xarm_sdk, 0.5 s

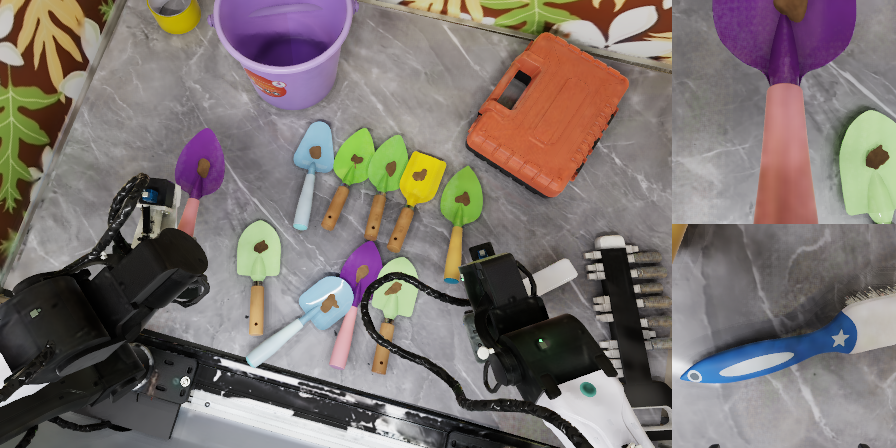R 212 -234 88, 23 -26 -94, 46 -82 34, 51. L 195 239 150, 54 11 -84, 15 -99 -3, 25. Camera 146 3 756, 21 6 -98, 25 -97 0
right.set_servo_cartesian([211.7, -233.7, 88.0, 159.8, -4.1, 30.9])
right.set_gripper_position(462)
left.set_servo_cartesian([194.8, 239.2, 150.0, -177.8, -33.0, 7.4])
left.set_gripper_position(225)

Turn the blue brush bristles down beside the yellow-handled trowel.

right.set_servo_cartesian([215.8, -232.2, 91.4, 176.8, -20.4, -36.5])
right.set_gripper_position(466)
left.set_servo_cartesian([194.8, 239.2, 150.0, -177.7, -33.0, 7.4])
left.set_gripper_position(0)
